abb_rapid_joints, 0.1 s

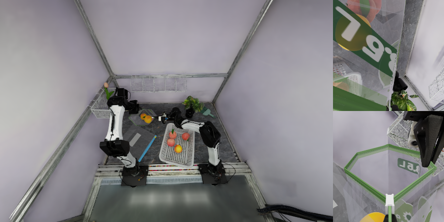R joints 40 118 80 40 -50 -39, 341 151 255, 1 100 1, 75 -1 66, 2. L joints 5 96 114 -79 27 -84, 380 260 319, 46 -43 -78, 86 -1 51, 1. Camera -115 66 884, 64 -2 -77, -2 -100 0
T_ROB_R: MoveAbsJ [40.4,117.7,79.7,39.6,-50.1,-39.5], vmax, fine, tool0;
T_ROB_R: g_MoveTo 1.6;
T_ROB_L: MoveAbsJ [4.9,96.3,113.8,-78.7,27.3,-84.0], vmax, fine, tool0;
T_ROB_L: g_MoveTo 1.1;

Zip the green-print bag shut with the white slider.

T_ROB_R: g_MoveTo 0.0;
T_ROB_L: MoveAbsJ [4.9,96.4,114.0,-79.3,27.2,-84.0], vmax, fine, tool0;
T_ROB_L: g_MoveTo 29.5;
